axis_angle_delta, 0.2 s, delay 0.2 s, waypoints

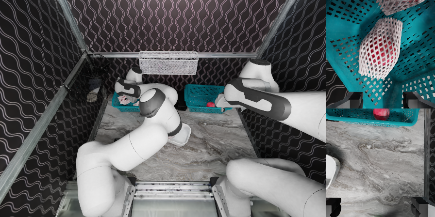R 329 -310 319, -2 -1 -100, -2 -100 1, 78. L 607 360 137, 5 49 -87, -58 -69 -42, 45. Camera -124 61 886, 63 0 -78, 0 -100 0

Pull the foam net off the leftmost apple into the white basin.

left position: 2.0 3.0 -4.5; rotation: -0.24 0.64 -0.73 4.2; gripper: 4.7
